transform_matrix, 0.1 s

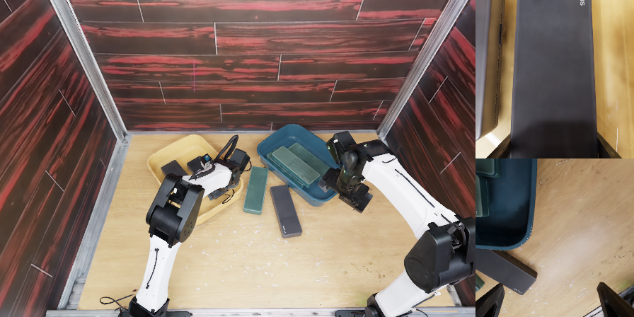R 307 -243 171, 13 -12 -99, -69 -72 0, 92. L 453 150 24, 43 32 -84, 61 -79 1, 68. Camera -123 70 896, 63 0 -78, -1 -100 0
right matrix: 0.713 -0.689 0.125 0.307 -0.680 -0.724 -0.115 -0.243 0.170 -0.003 -0.985 0.171; gripper: 0.092
left matrix: 0.664 0.608 0.435 0.453 0.515 -0.794 0.322 0.150 0.541 0.010 -0.841 0.024; gripper: 0.068

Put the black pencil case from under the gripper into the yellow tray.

right matrix: 0.714 -0.689 0.125 0.307 -0.680 -0.724 -0.116 -0.242 0.170 -0.002 -0.985 0.170
left matrix: 0.665 0.615 0.424 0.451 0.516 -0.788 0.335 0.153 0.540 -0.004 -0.841 0.023; gripper: 0.056
